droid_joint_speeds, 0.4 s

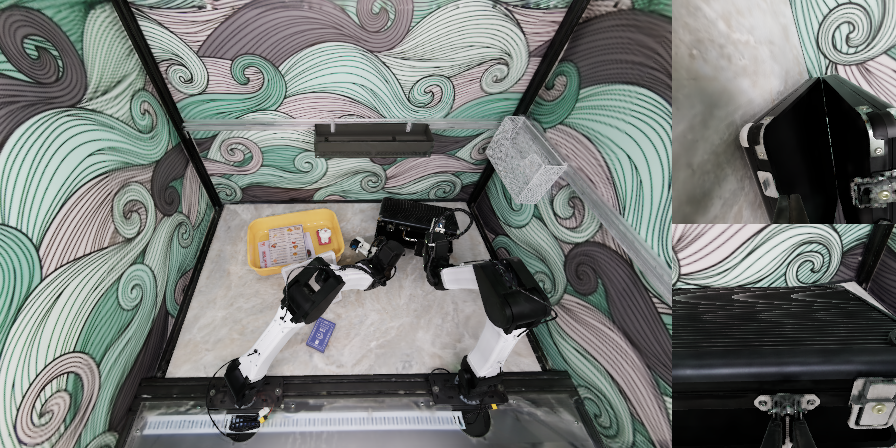R joints 10 104 42 36 25 11, 459 -288 106, 89 -26 -39, -28 -96 0, 7. L joints -51 142 97 15 -38 -94, 469 -119 67, 91 -16 -38, 32 -31 89, 0. Camera -135 60 891, 65 -1 -76, -1 -100 0

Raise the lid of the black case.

[0.00, 0.00, 0.00, 0.00, 0.00, 0.00, 0.97, 0.09, 0.25, 0.50, -0.21, 0.08, 0.05, 1.00]
